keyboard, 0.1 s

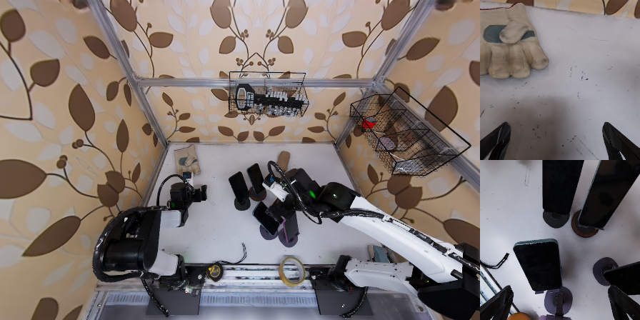R 132 586 276, -39 84 37, 65 -4 76, 93. L -224 740 431, 11 54 83, 99 -12 -5, 93. Camera 802, 0 77 64, 100 0 0

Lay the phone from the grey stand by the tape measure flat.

R> a3 f9 s3 k1 q1 l1
